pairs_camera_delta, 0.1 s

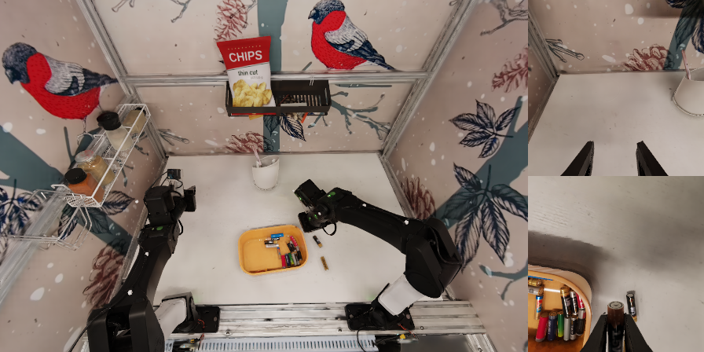R 167 177 833, -4 42 91, 95 -27 17, 14. L -268 45 799, 5 -46 89, 100 3 -4, 37. Camera 858, -1 -63 -77

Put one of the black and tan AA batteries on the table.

R: position x=+36 y=-2 z=+42 rotation rx=+0.5 ry=-4.5 rz=-1.8 grip=-6 | L: position x=+0 y=+0 z=+0 rotation rx=+0.1 ry=+0.0 rz=+0.0 grip=+1
